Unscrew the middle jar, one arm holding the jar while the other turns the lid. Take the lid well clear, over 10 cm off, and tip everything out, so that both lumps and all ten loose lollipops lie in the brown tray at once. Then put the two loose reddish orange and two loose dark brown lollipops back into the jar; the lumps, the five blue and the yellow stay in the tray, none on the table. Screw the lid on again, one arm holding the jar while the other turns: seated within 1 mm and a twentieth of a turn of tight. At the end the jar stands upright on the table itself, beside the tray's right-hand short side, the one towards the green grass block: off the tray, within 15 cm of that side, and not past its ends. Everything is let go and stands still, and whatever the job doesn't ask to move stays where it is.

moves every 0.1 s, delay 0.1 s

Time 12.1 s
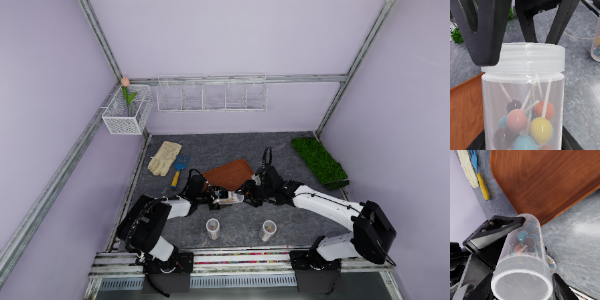C551 R515692339427566517559574467056 L507704342590540518506531405055

L500500500500500500486
R500500500507493498490
R500500500514487496490
R500499501530473492490
R499499500543462489490
R499499500554453486490
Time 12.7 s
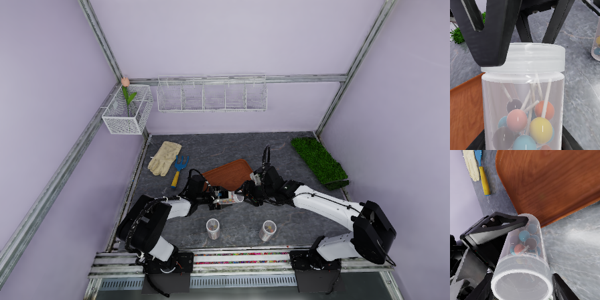C551 R515692339427566517564575486056 L507704342590540519506532405055

R499499500560448485490
R499498500563445484490
R499498500565443483490
R500497499563445484490
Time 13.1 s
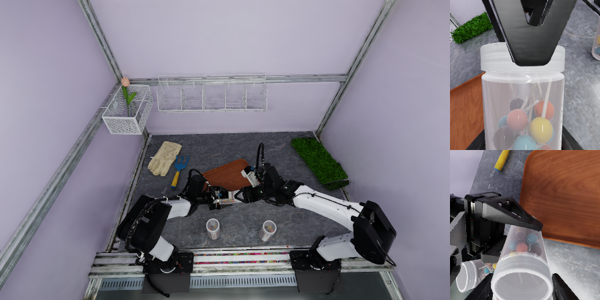C551 R515691339426566517562556555056 L508705342590540519506532405055

R501497499561447484490
R504495499552455486490
R506493498545461488490
R507492497536468490490
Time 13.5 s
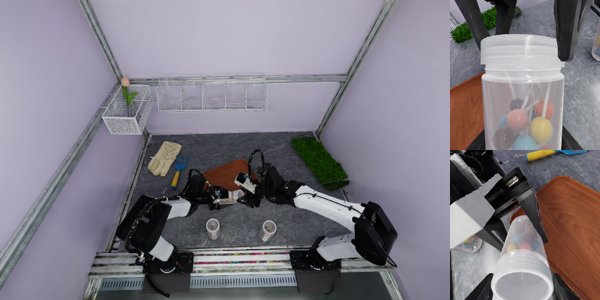C551 R515691339426566517528507596056 L508705342590540519506531405055

R508492497530473492490
R506493497521480494490
R505495498514486496490
R503499497507491497490
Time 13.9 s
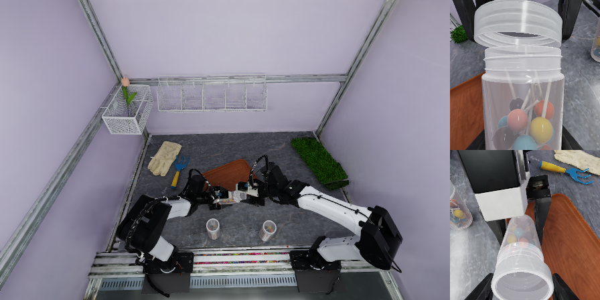C551 R517688339426565518506479598056 L508704342590540518506531405055

R501500497503494498490
R500500497501496499490
R500500497499497499490
R500500497499497499490
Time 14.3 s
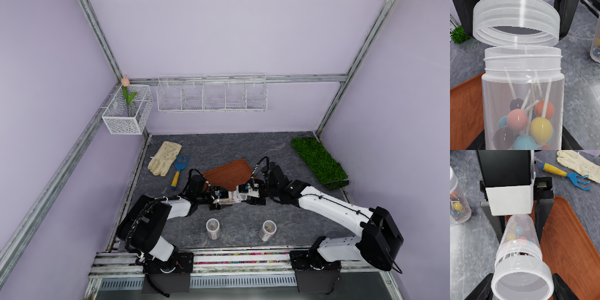C551 R518688339426565518499472596056 L508704342590540518506531405055

R500499497
R499499498
R499500498
hold
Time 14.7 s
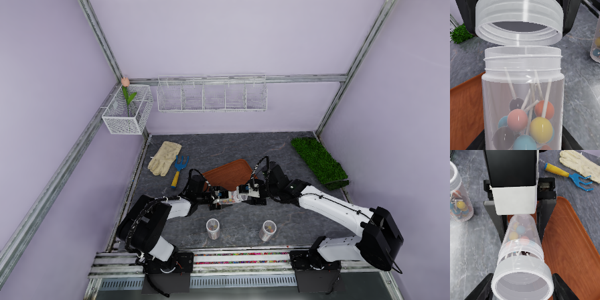C551 R518688338427566517497472596056 L508704342590540518506531405055

hold
hold
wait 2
R506502497497501498490
R512503493495501496490
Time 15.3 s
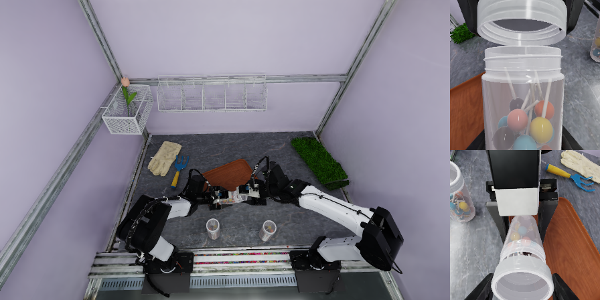C551 R518687338426566516497473596056 L508704342590540518506531405055

R522501492493505494490
R530498492492509493490
R536500496490518490490 L494506505500497504490
R540506501488526486490 L489511509499493508490
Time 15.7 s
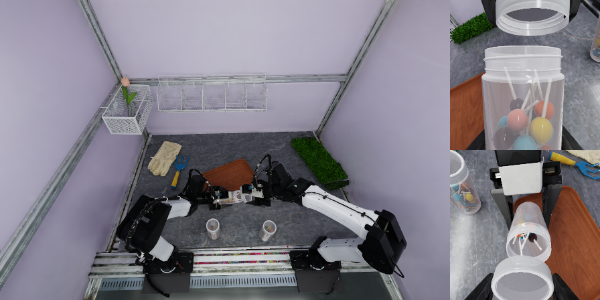C551 R523688336430570514498479598056 L508704342590540518506531405055

R544519503482535481490 L481515521499487513490
R549530503479542477490 L473516533500482517490
R554536501475547473490 L464513547503476522490
R557541499473551471490 L457512555504472525490
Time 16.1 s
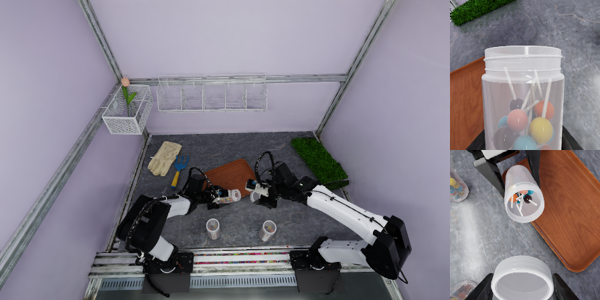C551 R534690337448583521526492596056 L503709346583550525511530405055

R555542499472550470490 L453512558505469528490
R553541499473549470490 L450512559504468529490
R544538505478543475490 L453514549502472531490
R535536508482536479490 L455516539500476533490
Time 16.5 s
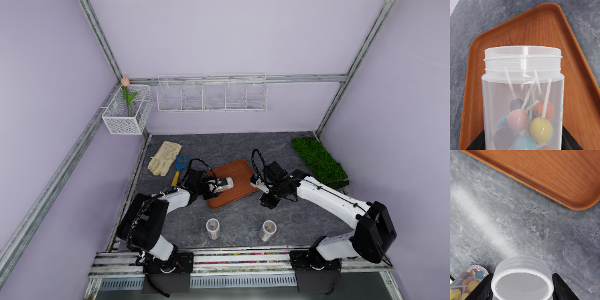C551 R547702339480597512565504576056 L492710363560565547527539412055

R525536509489525485490 L461516523497483536490
R516537509494516490490 L466515512494488538490
R511535505497509493490 L477510502493494537490
R509535502498505494490 L482507497492497535490
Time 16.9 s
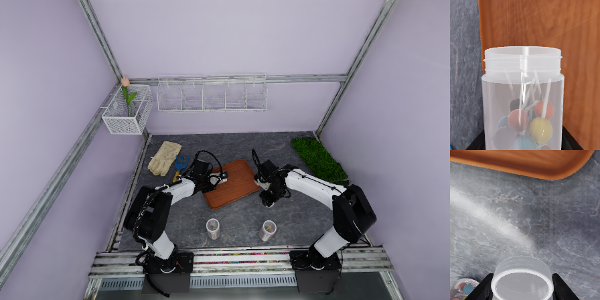C551 R552712342494600502582504558056 L484713371530580552527545415055

R511532496498503494490 L484502495493498531490
R512527494498502494490 L483498495493498529490
R513522492497502494490 L481493495494498527490
R513520491497502493490 L479489495494498527490
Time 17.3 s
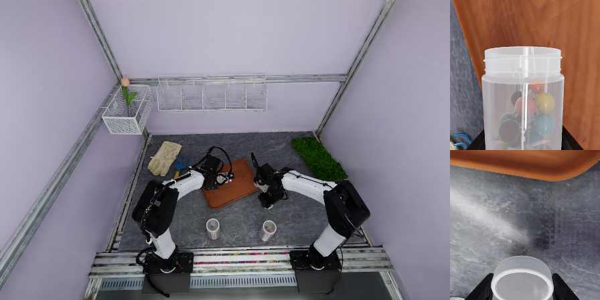C551 R552719342495600501583504556056 L485713371510588546513544411055

R513517491497501493490 L479487494494498527490
R513514491497501493490 L479486493494498528490
R512511492498501494490 L477485492494498529490
R512511493498501494490 L474484490493498531490
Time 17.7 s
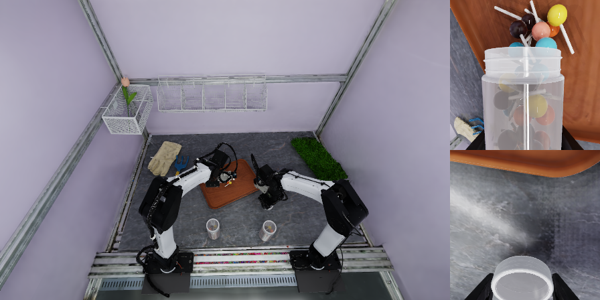C551 R553721342495600500583504556056 L484709372494591542505542409055

R512511492498501494490 L471480490493499533490
R512510492497501494490 L470477490493499534490
R511509493498501494490 L474477492495499531490
R507505496498501496490 L478480495496499527490
